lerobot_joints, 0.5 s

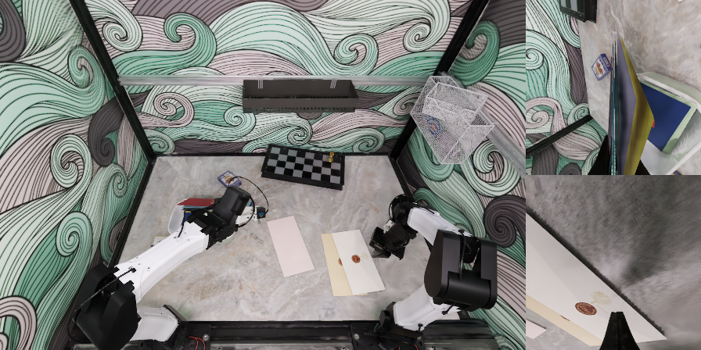R joints -14 92 53 -56 -11 18, 238 -329 36, -3 21 -98, -54 -82 -16, 0. L joints -35 79 58 -31 -30 61, 336 165 176, 73 9 -68, -68 -2 -74, 10. Camera -128 53 884, 65 0 -76, -1 -100 0
{"right_j1.pos": -13.7, "right_j2.pos": 92.3, "right_j3.pos": 53.2, "right_j4.pos": -56.2, "right_j5.pos": -11.4, "right_j6.pos": 18.3, "right_grip.pos": 0, "left_j1.pos": -35.2, "left_j2.pos": 78.6, "left_j3.pos": 57.8, "left_j4.pos": -31.2, "left_j5.pos": -29.7, "left_j6.pos": 61.3, "left_grip.pos": 11}

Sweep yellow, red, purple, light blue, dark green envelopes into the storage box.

{"right_j1.pos": -13.7, "right_j2.pos": 92.3, "right_j3.pos": 53.2, "right_j4.pos": -56.2, "right_j5.pos": -11.4, "right_j6.pos": 18.3, "right_grip.pos": 0, "left_j1.pos": -33.5, "left_j2.pos": 76.3, "left_j3.pos": 57.0, "left_j4.pos": -32.1, "left_j5.pos": -30.6, "left_j6.pos": 61.1, "left_grip.pos": 0}
